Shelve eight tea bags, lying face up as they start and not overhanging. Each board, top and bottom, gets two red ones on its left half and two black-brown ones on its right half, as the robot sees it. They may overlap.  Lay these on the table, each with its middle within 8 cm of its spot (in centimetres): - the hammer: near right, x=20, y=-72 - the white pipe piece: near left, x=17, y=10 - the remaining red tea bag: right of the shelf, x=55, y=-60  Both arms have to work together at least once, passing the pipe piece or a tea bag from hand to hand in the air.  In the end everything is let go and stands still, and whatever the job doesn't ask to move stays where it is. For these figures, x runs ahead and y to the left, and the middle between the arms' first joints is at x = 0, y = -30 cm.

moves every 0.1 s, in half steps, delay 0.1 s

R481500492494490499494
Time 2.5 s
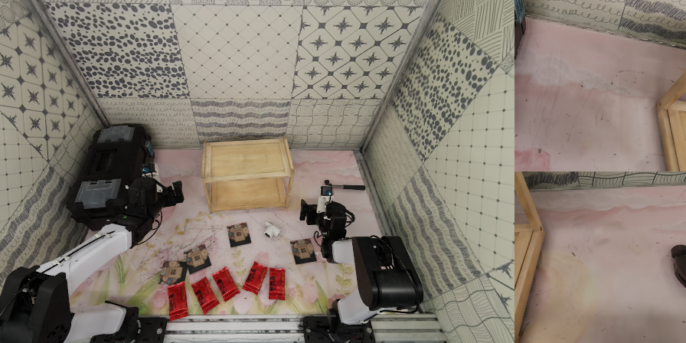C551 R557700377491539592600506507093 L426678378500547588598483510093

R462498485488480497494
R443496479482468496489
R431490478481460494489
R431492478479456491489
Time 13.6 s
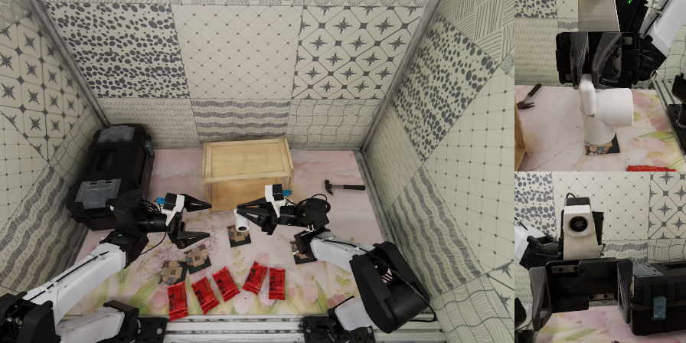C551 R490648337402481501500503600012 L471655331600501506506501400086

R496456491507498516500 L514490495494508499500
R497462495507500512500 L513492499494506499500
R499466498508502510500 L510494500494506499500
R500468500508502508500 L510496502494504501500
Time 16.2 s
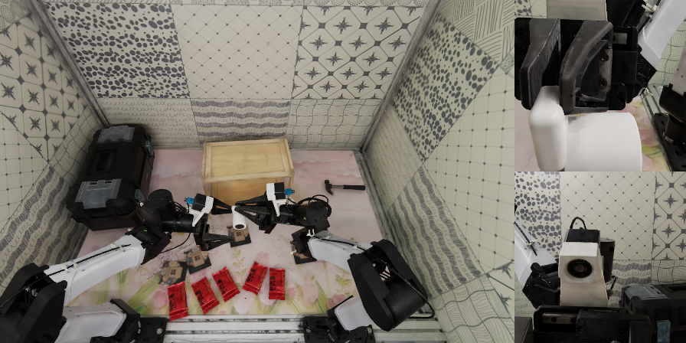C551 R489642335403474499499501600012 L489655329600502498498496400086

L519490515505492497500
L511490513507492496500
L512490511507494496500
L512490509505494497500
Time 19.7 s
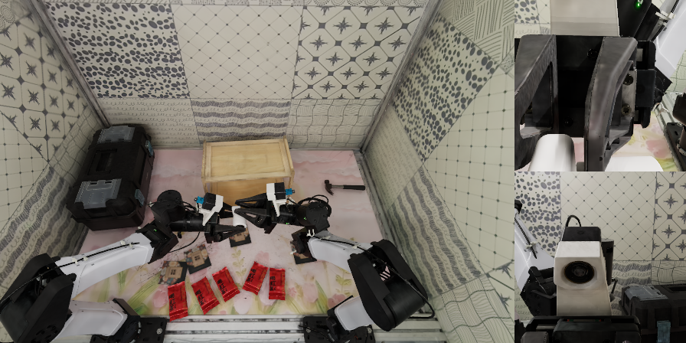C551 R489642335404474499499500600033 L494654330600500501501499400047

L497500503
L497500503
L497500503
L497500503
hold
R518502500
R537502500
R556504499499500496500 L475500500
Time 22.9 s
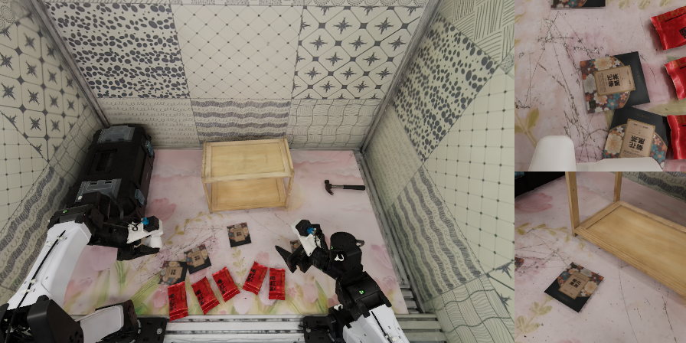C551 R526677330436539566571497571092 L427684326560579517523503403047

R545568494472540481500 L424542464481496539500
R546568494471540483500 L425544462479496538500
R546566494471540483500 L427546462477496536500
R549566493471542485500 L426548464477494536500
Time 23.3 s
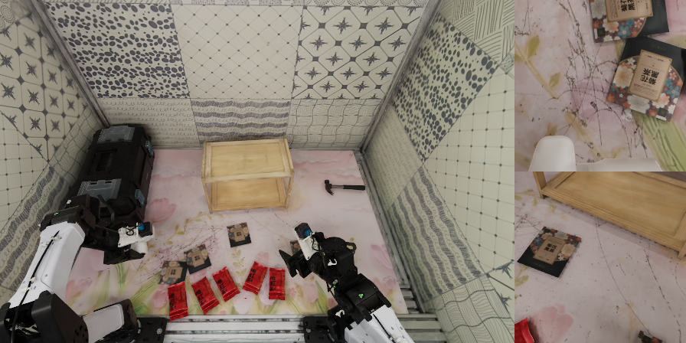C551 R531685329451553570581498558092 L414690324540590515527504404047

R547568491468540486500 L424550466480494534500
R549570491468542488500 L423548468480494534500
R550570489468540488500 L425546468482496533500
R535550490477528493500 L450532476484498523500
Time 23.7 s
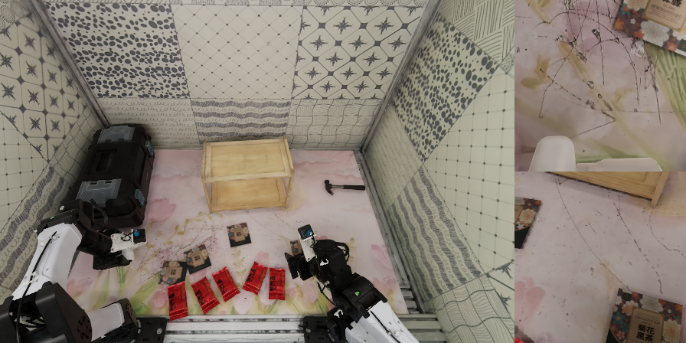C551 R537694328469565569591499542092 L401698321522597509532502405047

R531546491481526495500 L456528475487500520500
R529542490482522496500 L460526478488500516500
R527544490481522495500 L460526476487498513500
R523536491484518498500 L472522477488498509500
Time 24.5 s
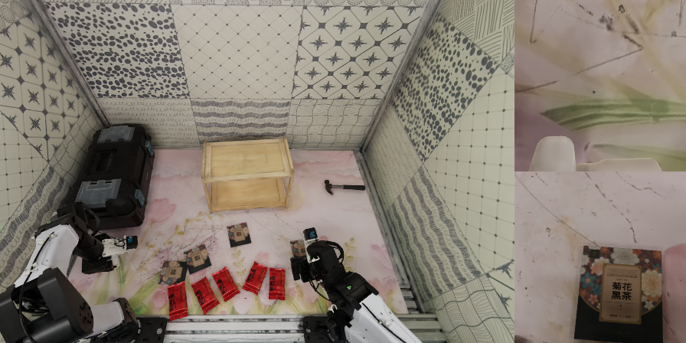C551 R544704327484576563597499525092 L387705319503600504535503406047

R514522493490508500500 L494514480489500502500
R512520494490508500500 L497512479490500500500
R510520492490508500500 L495512478490500500500
R506518493492506500500 L499510479490500498500
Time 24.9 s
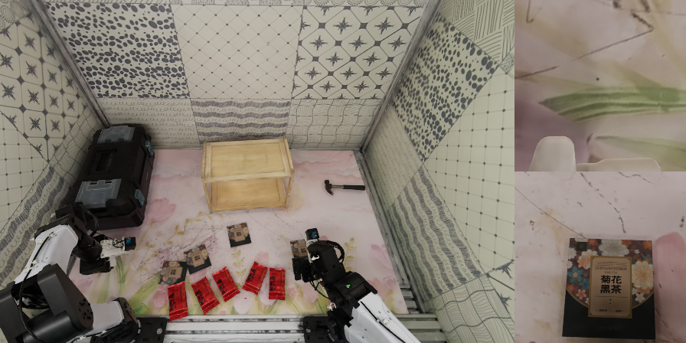C551 R546706326487578562598499522092 L384706319499600503535503406047

R506514493494506501500 L505508481491500496500
R505512495496504501500 L510506482493500496500
R505510497496504501500 L513504480493500494500
R503508497 L513504480491500494500
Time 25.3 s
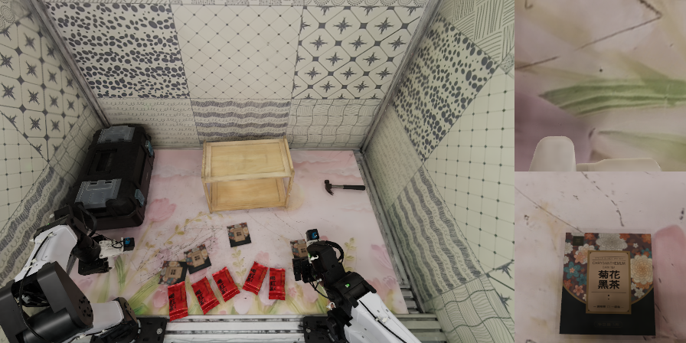C551 R546707326488578561598499520092 L383707319498600502535503407047

R502506499 L513502480491500494500
R500506498 L512502482493502494500
R500504498 L512500484493500494500
L509500488495500497500
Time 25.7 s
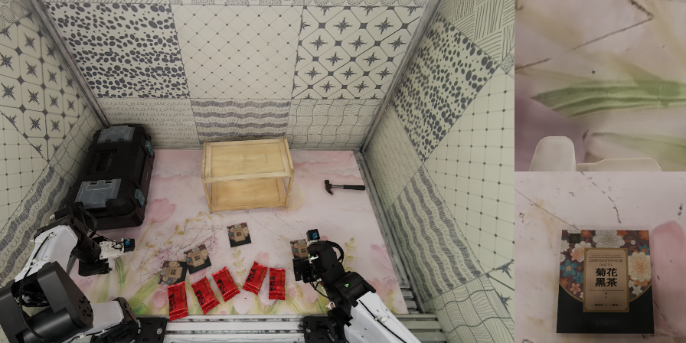C551 R546708326489579560598499519092 L383707317499600501535501406047

L506500493
L503500497
hold
hold
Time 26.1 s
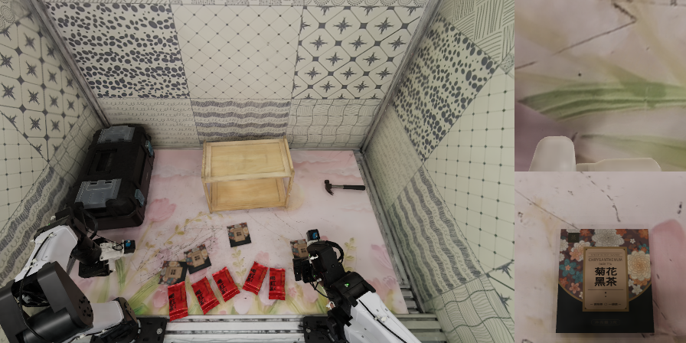C551 R546708326489579560598499519092 L384708316500600499535499406047

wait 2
R496518518 L500520502
R493536537 L500542502
R492546541 L497552505
R487534540508496502500 L491550512
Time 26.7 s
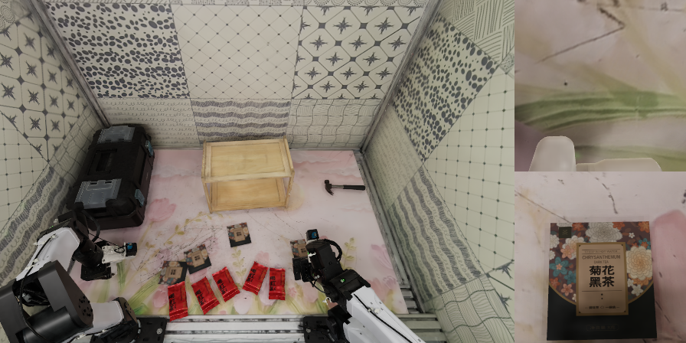C551 R547714327492583556599499516092 L385711314502600497535496406047

R483508537515494506500 L487536520507500504500
R484494533517494506500 L487528520507500504500
R488492526515496506500 L488516518507500504500
R490498516510496502500 L490510516505500503500
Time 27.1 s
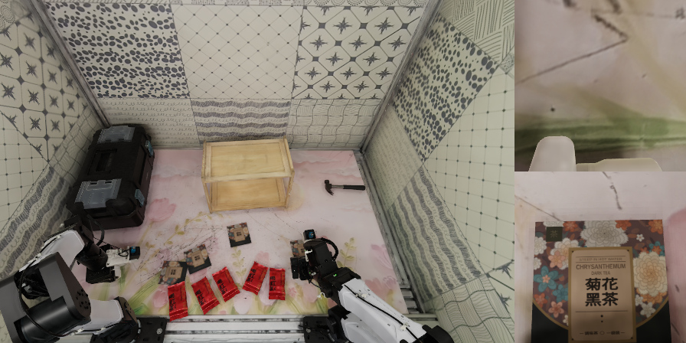C551 R547719330491582556599499517092 L385717314502600496535496406047

R493502513508496502500 L491506512505500503523
R493502511506496501500 L493506511503500503523
R494504509506496499500 L494506509504500501514
R496504509506496499500 L494504507
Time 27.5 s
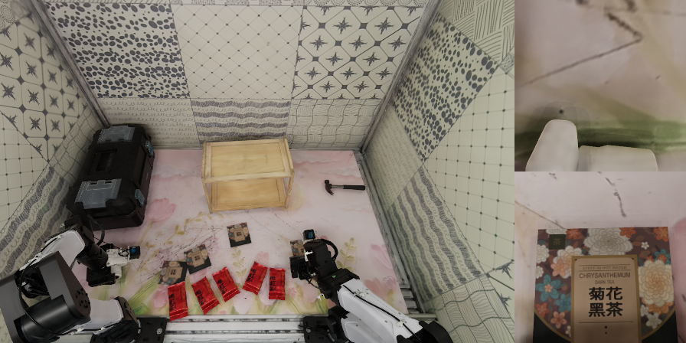C551 R546720331490581558599500517092 L385718315501600498535498406069

R497504505 L497490505
R500504502 L499476504
R499504498 L500446502
R499504498 L499418504
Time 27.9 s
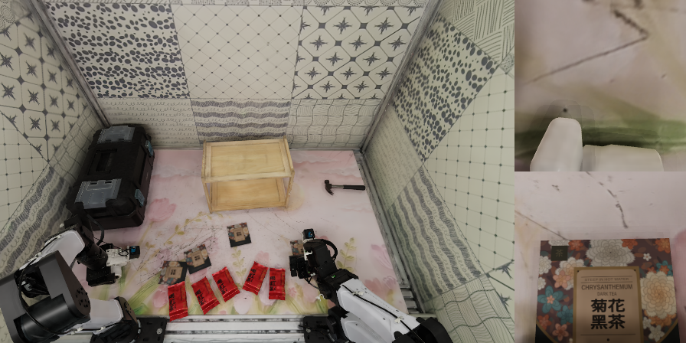C551 R545720332489579560599501517092 L384717316501600498536498407069

R499506496499496498494 L515402508505494497523
R501506496499498498494 L536402502505486489523
R501506496499498498489 L543432492499486485512
R501506496499498498489 L567454495501480480500
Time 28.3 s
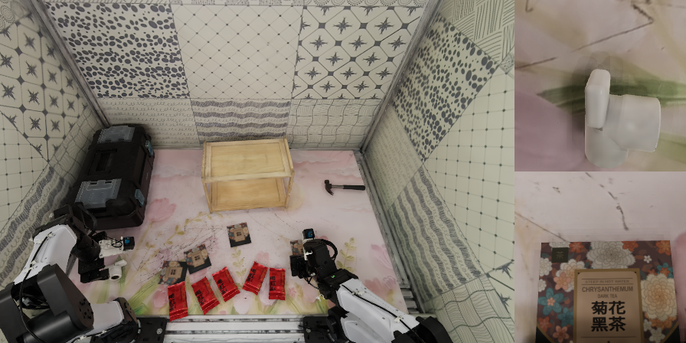C551 R545720332489579560598501517085 L384704318500600502538502408092

R503506495499498498489 L582470501504474476500
R503506495499500498489 L596478510510468476500
R503506495497500497489 L599484515512462474500
R504488493497500497494 L602496513513458472500
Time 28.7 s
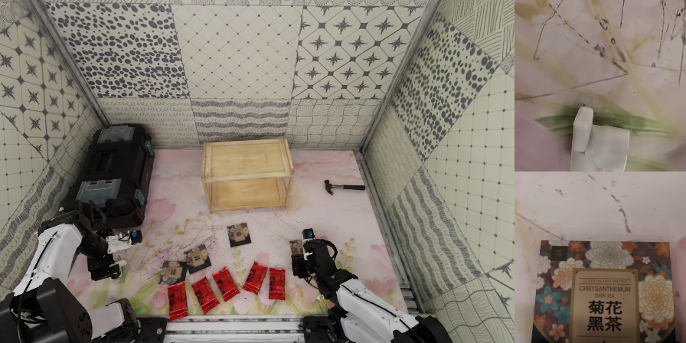C551 R545720332488578561598501518075 L395700319507600505546501411092

R505470495497500497494 L599502515515454471500
R503442497497500497494 L593502522519454472500
R497416503499502498504 L590500529520452474500
R491416514 L565496530520460478500
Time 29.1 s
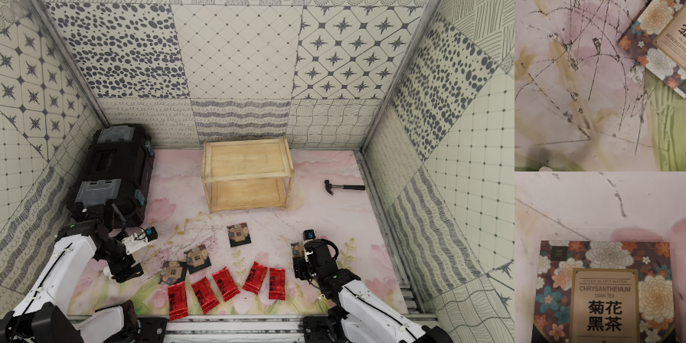C551 R546718330490581558598499518075 L410702319517598512560499420092

R486414515 L561496531519460480500
R485416513 L562496533521460478500
R484414517503506503500 L561496531521466482500
R478404524507508504500 L562494533523464481500
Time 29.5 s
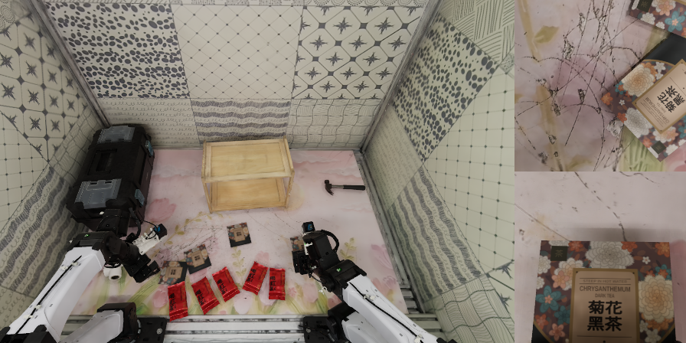C551 R544706331490581557598498520075 L420704321522595521571499430092

R476404523505508503500 L561492537525460481500
R479414522505508503500 L553492537524462483500
R476408525507510506500 L553490539526460486500
R476406525505510505500 L554490543528456486500
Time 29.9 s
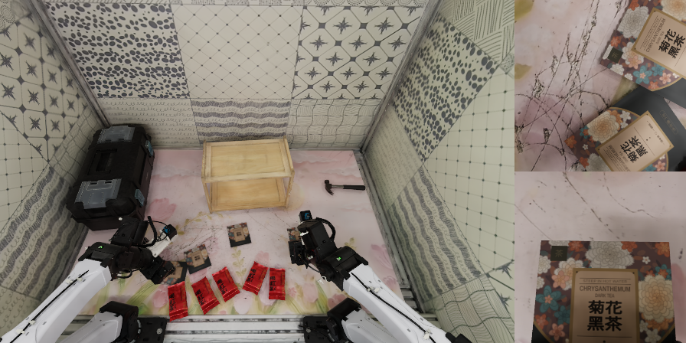C551 R540695334491582557598498520075 L430706322525592530579498438092

R476408525507508506500 L550488540528460486500
R472404531509510506500 L551486545530454484500
R470408530507508504500 L554482550533452483500
R471414528507508504500 L553482547532456485500
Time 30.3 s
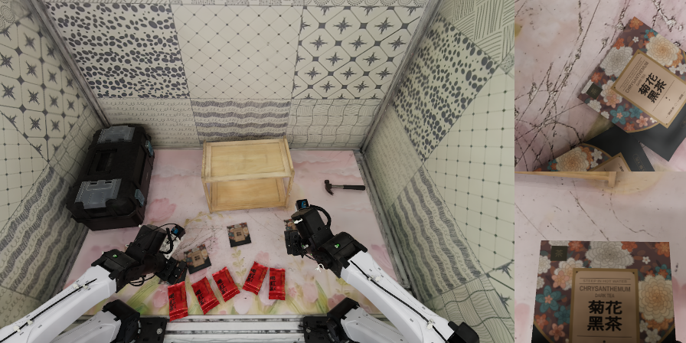C551 R536684337491582556598498519075 L439708323524589540586500449092

R469412536509510506500 L552482549532454485500
R467412537509510506500 L556482550535450483500
R469420538507510506500 L553480547534456485500
R462422547509508506500 L557480548537452484500
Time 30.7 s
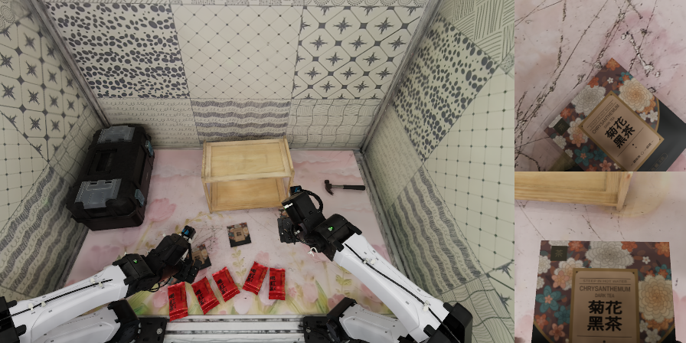C551 R531674341492582556598497517075 L449709325519584550592503461092

R462424551509508506500 L562478549541450483500
R467436544509508506500 L556472544537458482500
R467440546509508506500 L566462550540456479500
R466446550509508506500 L578454555544452477500
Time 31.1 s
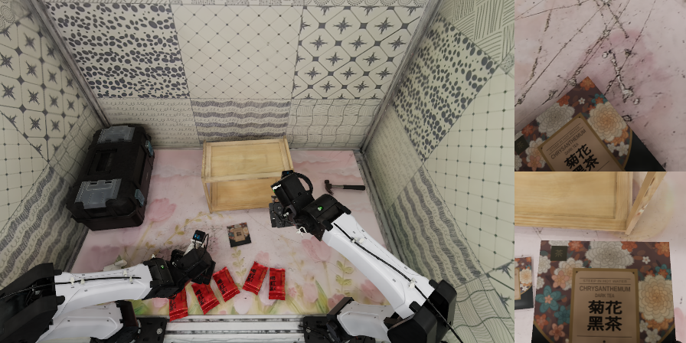C551 R525667348493583556599497516075 L456713327510579561597507475092

R457444562509506506500 L593462550546452480500
R453448569511506507500 L594468545547452482500
R457450570511506507500 L586468545547452482500
R461452571511506507500 L581468541544452486500
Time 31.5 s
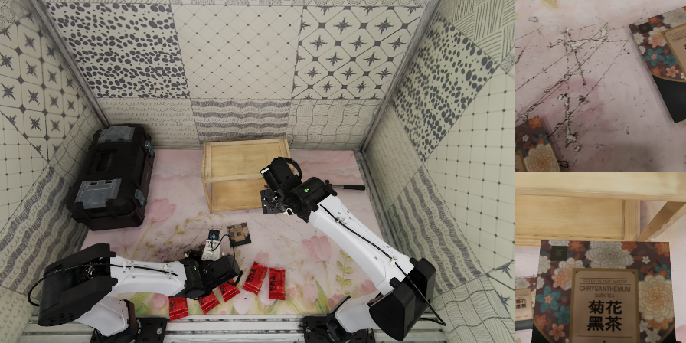C551 R519664356494583556599497515075 L470713332500569573600507493092

R475456554509506506500 L550470532536464488500
R480460551509506506500 L538472523530468493500
R487462548509506506500 L526476519527472498500
R486462552509506506500 L537480517526476502500
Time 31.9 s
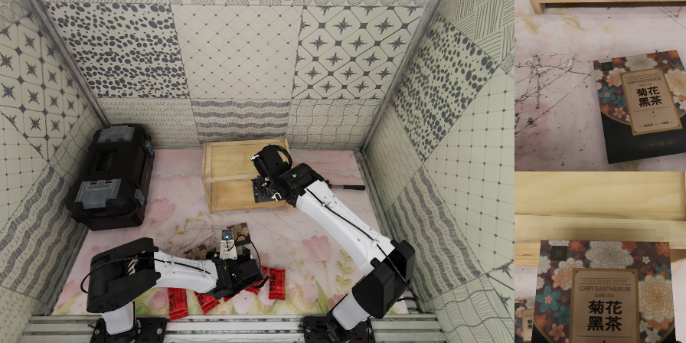C551 R514662364494583556599497514075 L481712336490559580599502511092

R488466542509504506500 L526484512522482503500
R489468537509502506500 L516484510519484505500
R491468531509502506500 L512482509518486504500
R490468533509502506500 L517482508518490504500
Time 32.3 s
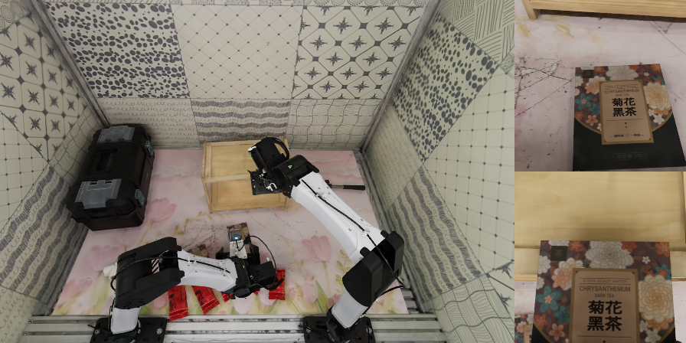C551 R512661369495583556599497513075 L487713338483554582598501519092

R489470530509502506500 L515482506516492504500
R491472529509502506500 L513484505515492506500
R491472529509502506500 L515484508515492506500
R491470529509502506500 L515484506515494506500
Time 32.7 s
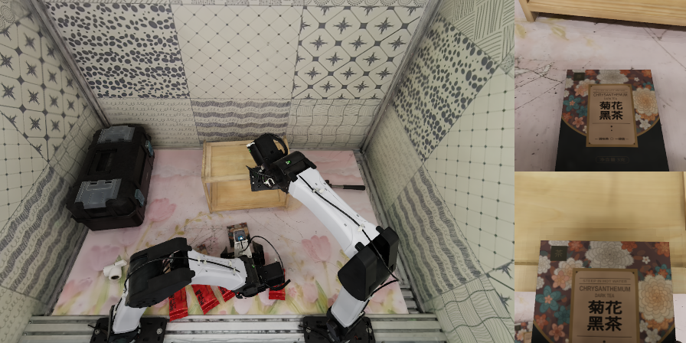C551 R512661372496582556599497512075 L490713339479552583597500524092

R492468527509502506500 L509484504513496505500
R493470521508500508500 L505484503513498505500
R494472515508500508500 L501482502511498505500
R495472513508500508500 L501484502511500505500
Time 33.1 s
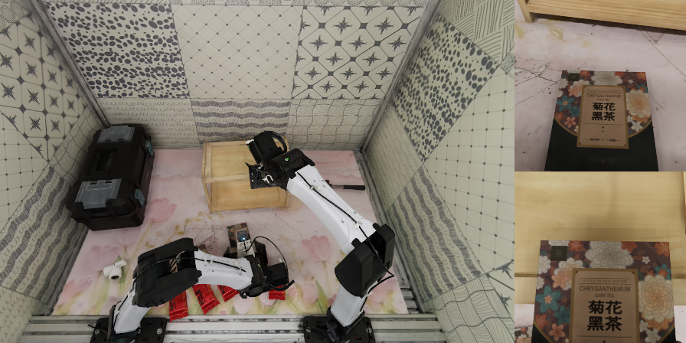C551 R511660373496582556599497512075 L491713339477550583597500526092

R493472513509502506500 L503484503511500505500
R493472513509502506500 L505484503511500505500
R495474513509502506500 L503488503509500504500
R496482509505502505500 L501492502505500503500
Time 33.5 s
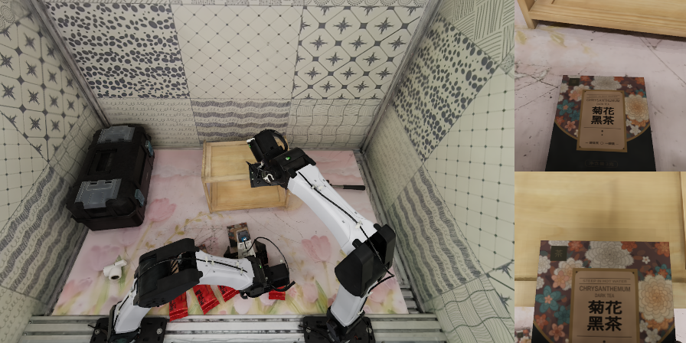C551 R511659374495582558599498512075 L491711339477548585596500526092

R498490508 L498496501
R497492505
R497498503
R498504501
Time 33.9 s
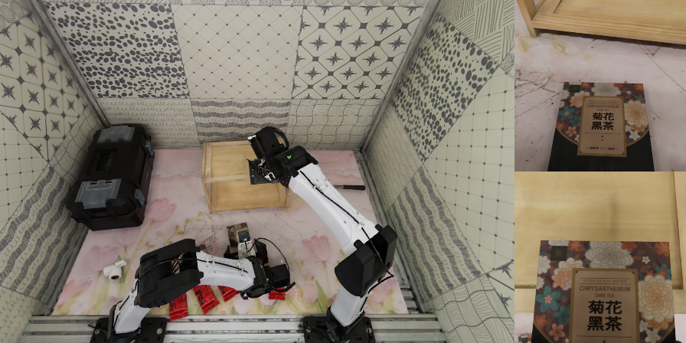C551 R511656375494580559599499512075 L491710340476545586596501526092

R498504501
hold
hold
hold
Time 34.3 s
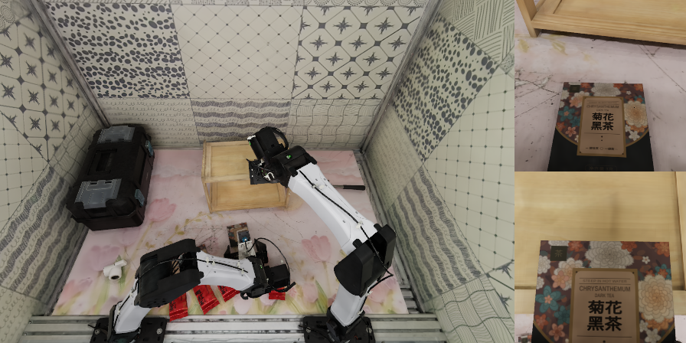C551 R511657375494580559599499512075 L491710340476545586596501526092

R498504518
R495510538
R496516554
R495520558
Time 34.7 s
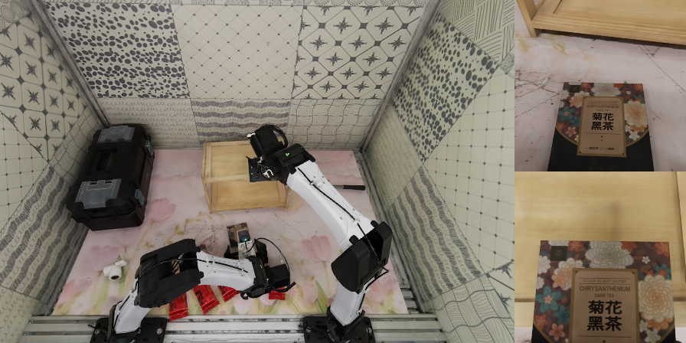C551 R510658379494581559599500510075 L491710340476545586596501526092

R494522554 L495512523
R494520554502494499500 L491522547
R494520544502494499500 L488534551
R494520536502494499500 L485542548
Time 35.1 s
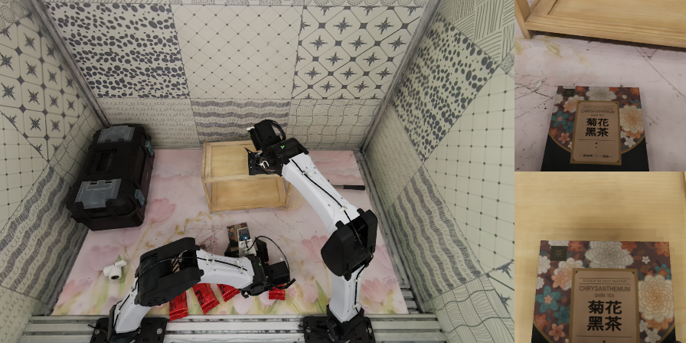C551 R510662388495581559600500509075 L491712343476545586596501527092

R495516521 L496538526
R494512515 L506530510498506500500
R498508508 L506522501499506498500
R499508504 L502520500
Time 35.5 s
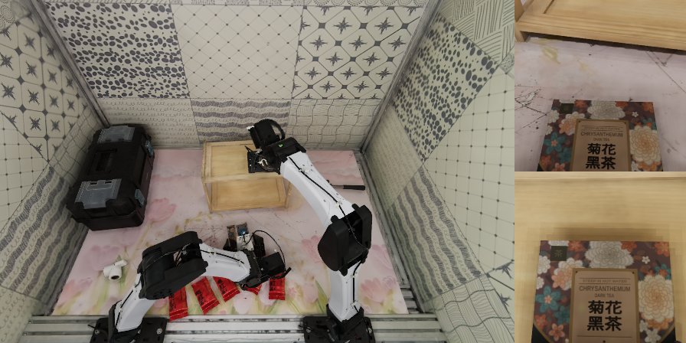C551 R509664392493580559599501510075 L489716348475545586596502527092

R502512500499496496514 L498522500
R502514499497496495512 L500524500
R504502493497498495507 L498524500
R505490487 L496524499
